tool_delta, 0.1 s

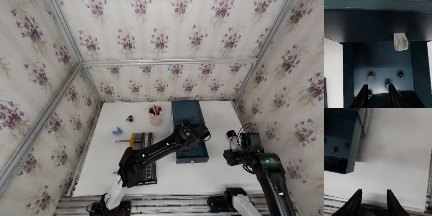R 323 699 308, -6 87 49, 98 -3 19, 39. L 124 741 403, 8 87 49, 100 -9 -1, 30. Camera 904, -1 75 66, 100 2 0

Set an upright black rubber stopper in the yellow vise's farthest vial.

R498492504506498496501 L479487532507498498499
